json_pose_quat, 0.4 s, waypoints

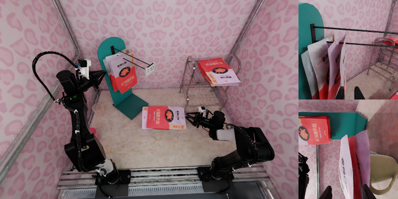R 323 -184 152, 54 83 -12, -4 -12 -99, 37. L 421 330 455, 75 -66 3, -66 -75 8, 14. Camera -145 95 870, 66 -2 -75, -3 -100 0
{"right": {"position": [0.323, -0.184, 0.152], "rotation": [0.632, -0.722, 0.202, -0.198], "gripper": 0.037}, "left": {"position": [0.421, 0.330, 0.455], "rotation": [0.277, 0.662, -0.219, 0.661], "gripper": 0.014}}

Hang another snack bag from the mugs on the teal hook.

{"right": {"position": [0.332, -0.182, 0.152], "rotation": [0.631, -0.721, 0.206, -0.198], "gripper": 0.036}}
